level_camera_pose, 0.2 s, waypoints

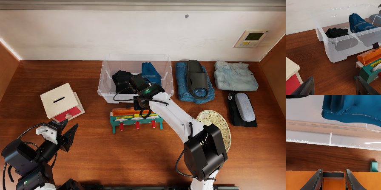R 13 702 323, -5 95 30, 100 2 10, 22. L -280 601 190, 39 27 88, 92 -1 -40, 45. Camera 820, 1 88 47, 100 -1 0
R503676331495595530600502510022 L430650297539527588592499460045

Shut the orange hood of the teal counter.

R505675325497586551600498508012 L430650297539527588591499460046
